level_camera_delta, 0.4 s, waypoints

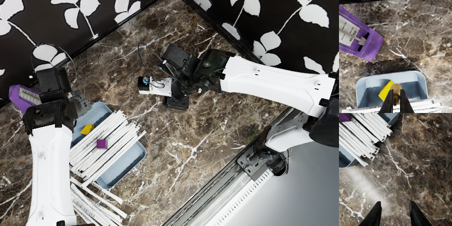R -7 636 240, -42 91 1, 6 1 100, 44. L -293 640 219, -28 89 37, 81 1 59, 10. Camera 781, 0 96 30, 100 0 0

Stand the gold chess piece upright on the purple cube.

R500500500500500500501 L548479422502498501494
